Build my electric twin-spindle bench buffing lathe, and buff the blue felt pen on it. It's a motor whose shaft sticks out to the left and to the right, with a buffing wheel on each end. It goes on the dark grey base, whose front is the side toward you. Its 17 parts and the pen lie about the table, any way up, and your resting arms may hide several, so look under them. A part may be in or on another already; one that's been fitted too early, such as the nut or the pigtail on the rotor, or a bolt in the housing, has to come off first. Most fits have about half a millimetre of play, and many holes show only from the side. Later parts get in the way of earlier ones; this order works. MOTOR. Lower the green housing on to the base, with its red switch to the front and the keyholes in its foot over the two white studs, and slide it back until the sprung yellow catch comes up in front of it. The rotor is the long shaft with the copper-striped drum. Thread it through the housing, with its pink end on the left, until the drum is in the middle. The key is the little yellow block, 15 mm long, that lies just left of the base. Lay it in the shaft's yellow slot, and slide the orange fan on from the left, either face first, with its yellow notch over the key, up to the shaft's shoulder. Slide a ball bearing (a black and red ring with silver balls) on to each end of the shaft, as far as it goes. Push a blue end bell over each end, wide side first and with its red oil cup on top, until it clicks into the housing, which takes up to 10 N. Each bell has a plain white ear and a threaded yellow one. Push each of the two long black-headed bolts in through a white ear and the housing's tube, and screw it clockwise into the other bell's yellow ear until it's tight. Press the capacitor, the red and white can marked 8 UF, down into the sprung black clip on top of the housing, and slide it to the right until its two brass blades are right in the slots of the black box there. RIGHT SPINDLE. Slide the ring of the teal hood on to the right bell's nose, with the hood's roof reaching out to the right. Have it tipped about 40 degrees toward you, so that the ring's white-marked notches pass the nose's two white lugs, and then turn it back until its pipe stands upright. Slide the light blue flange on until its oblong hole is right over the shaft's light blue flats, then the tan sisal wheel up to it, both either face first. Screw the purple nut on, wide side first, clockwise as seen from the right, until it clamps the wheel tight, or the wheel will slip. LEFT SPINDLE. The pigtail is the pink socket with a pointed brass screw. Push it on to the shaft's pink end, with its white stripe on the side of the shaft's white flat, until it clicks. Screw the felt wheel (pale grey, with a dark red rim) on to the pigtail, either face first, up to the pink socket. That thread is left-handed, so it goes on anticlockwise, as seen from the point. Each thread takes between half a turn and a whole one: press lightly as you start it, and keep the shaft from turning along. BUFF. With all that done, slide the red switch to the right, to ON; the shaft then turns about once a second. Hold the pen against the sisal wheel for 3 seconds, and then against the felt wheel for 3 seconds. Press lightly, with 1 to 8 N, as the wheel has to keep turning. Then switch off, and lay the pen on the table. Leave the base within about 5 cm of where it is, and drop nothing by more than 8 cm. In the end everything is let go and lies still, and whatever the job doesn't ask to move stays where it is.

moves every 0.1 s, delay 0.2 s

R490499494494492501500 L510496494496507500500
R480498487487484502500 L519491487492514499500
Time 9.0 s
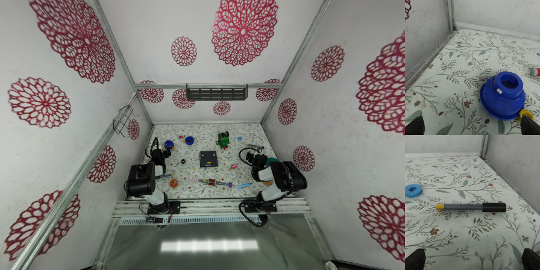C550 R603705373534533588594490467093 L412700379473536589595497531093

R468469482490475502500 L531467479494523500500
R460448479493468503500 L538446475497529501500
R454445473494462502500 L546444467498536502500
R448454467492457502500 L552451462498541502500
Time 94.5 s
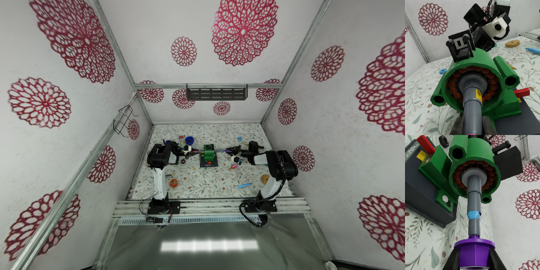C550 R542696372407519531497411546025 L488696369600500505505511401018

R503499501 L500498499424501497490
R504500501 L500498499424501497490
R504500501 L501498499424501498490
R503500501 L500498499445500498490
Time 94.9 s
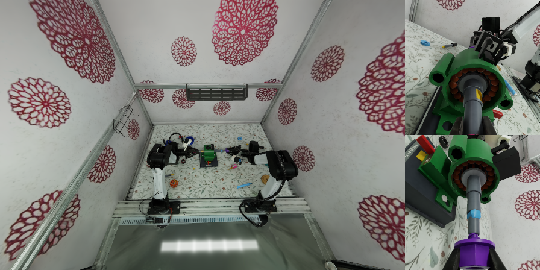C550 R543695372407519530497411546025 L488696369600500504503441420018

R502500501 L500498499466500499490
R502500502 L500498500482500500490
R501500502 L500498500491500500490
R501500502 L500498500495500500490
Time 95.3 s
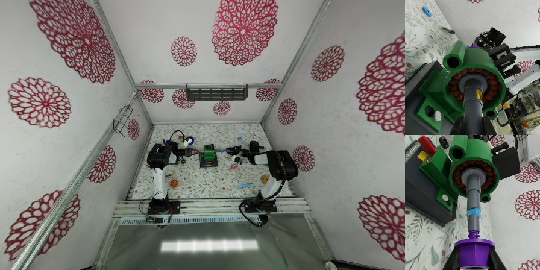C550 R543695372406519530497411546025 L488696369600500504502412452018

L500498500496500500490
L500498500
L500498500
L500498500
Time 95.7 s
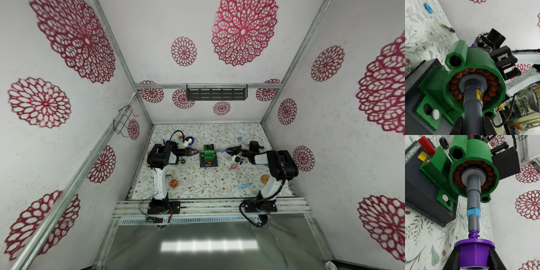C550 R543695371406519530497412547025 L488695369600500503501410456018

L500498500
hold
hold
hold
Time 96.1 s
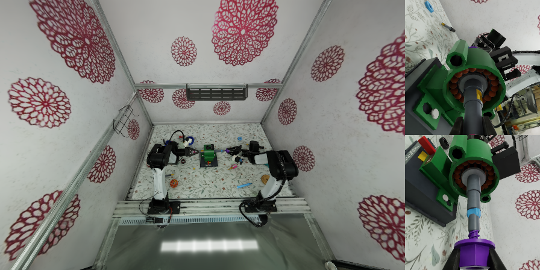C550 R543695372406519530497412547025 L488695369600500503501409458018

R506501498501498500490
R510502495501496499490
R521504497500498498490 L500498500505500500490
R527508498498500497490 L500498499507500500490
R524514493493502493490 L498498500514499500490
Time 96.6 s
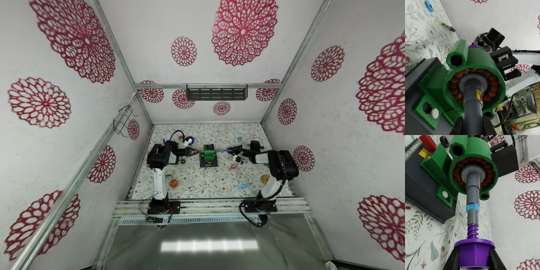C550 R548695374407519531496410543026 L488695369600500503501409458018

R518518490490503490490 L496499501520499500490
R511519488486505482490 L495499501527499501490
R509518489485508475490 L494498501532499501490
R510517488484511468490 L496498501534499501490
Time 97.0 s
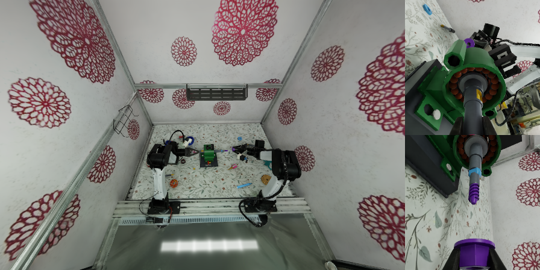C550 R556698376411529536490412547026 L488696369600500503502415447018

R512519486483513464490 L497498501534499501490
R512523484482513461490 L498498501533499501490
R515524485481513460490 L498498501532499501490
R519523486482514459490 L498498501527499501490
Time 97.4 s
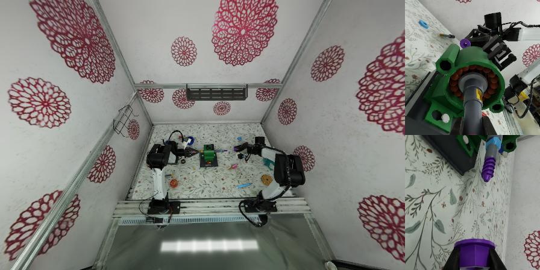C550 R560699378430558542470423556025 L487696369600500503502434425018

R522521485482515459490 L498498501522499500490
R523519483483516459490 L499498501515499500490
R524516483484517459490 L499498500510499500490
R524517483484518459490 L499498500508499500490
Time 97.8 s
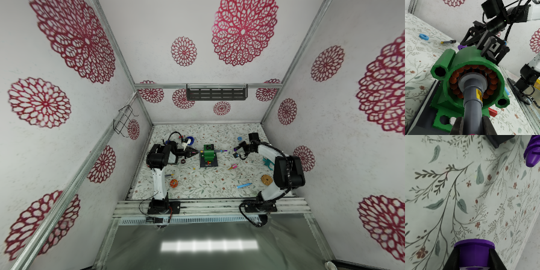C550 R563703378463583541451445568025 L487696369600500503503450414018

R525520482483518459490 L499498500507499500490
R523521483483516460490 L499498500505499500490
R520519483485514462490 L499498500504499500490
R516517485488511468490 L499498500503499500490
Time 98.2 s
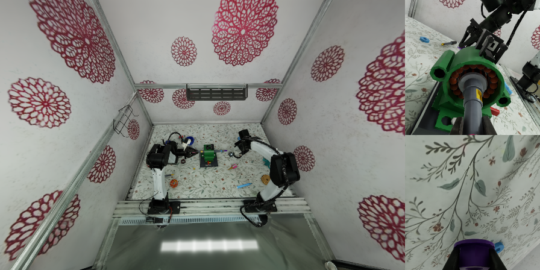C550 R566705379501594535446471579025 L487696369600500504503453412018

R514517486490508474490 L499498501
R514524483490506480490 L499498501
R512530482491504485490 L500498501
R510524481492502489490 L500498501
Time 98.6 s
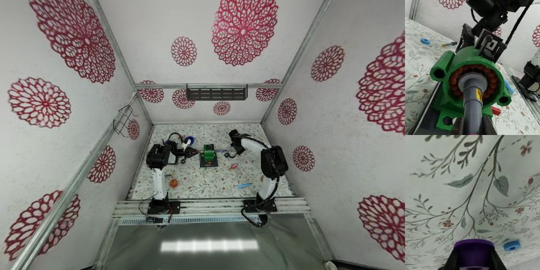C550 R567710380525593528448489585025 L487696369600500504504455411018

R507515482493500492490 L500498501
R505509483494499493490 L500498501
R505508483494499494490
R504508483494499494490
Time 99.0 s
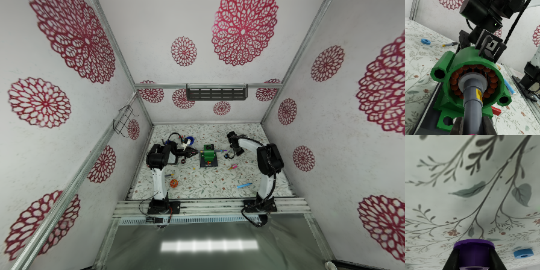C550 R568714380530592525450493586025 L487696369600500504504456411018

R504508483494499494490
R504508484494499495490
R505507486495499496490
R504504492497500497490
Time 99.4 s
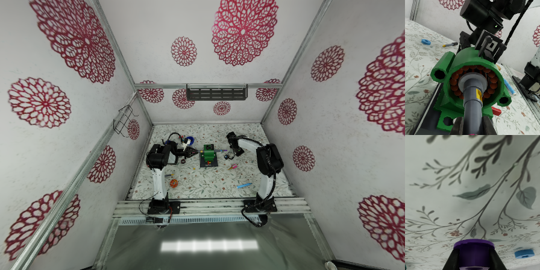C550 R569715377532592523449496586025 L487696369600500505504456410018

R502502496
hold
hold
hold
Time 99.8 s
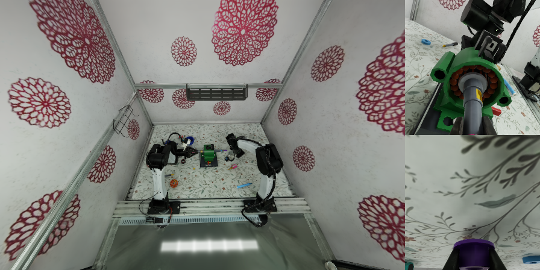C550 R570716375535591521449500586025 L487696369600500505504456410018

hold
R500502501
R501505501
R501507501
R501509502
R501509503
R501508503
